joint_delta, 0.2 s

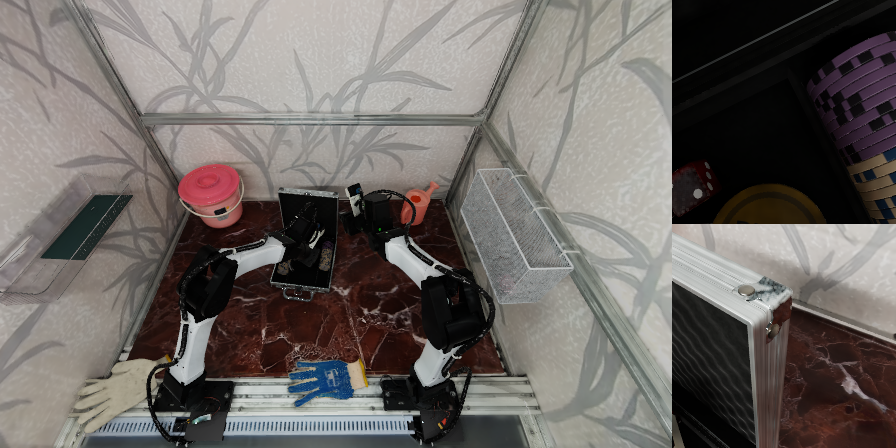R joints 18 99 71 1 -10 -5, 485 -122 212, 78 43 -45, 48 -88 -1, 57. L joints -34 126 90 -23 -6 2, 445 16 35, 48 -20 -85, -55 -83 -11, 46. Camera -123 -73 886, 64 -1 -77, -1 -100 0

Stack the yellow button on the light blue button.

R500500500500500500499 L496442494464498496496
